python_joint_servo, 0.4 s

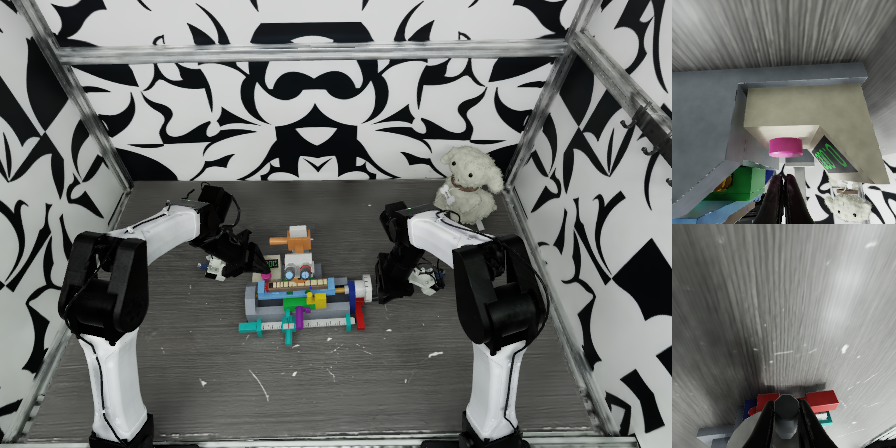R joints 17 113 80 -59 -15 105, 329 -159 52, -11 25 -96, -99 -4 10, 15. L joints -11 119 87 -46 38 -105, 393 116 73, -1 -63 -78, 100 -1 1, 0. Camera -130 -47 861, 64 -1 -77, -1 -100 0
right.servo_j([0.294, 1.975, 1.401, -1.035, -0.270, 1.841])
right.gripper.move(0.015)
left.servo_j([-0.188, 2.083, 1.515, -0.800, 0.667, -1.838])
left.gripper.move(0.000)

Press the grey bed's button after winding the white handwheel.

right.servo_j([0.274, 1.954, 1.428, -0.996, -0.284, 1.832])
right.gripper.move(0.011)
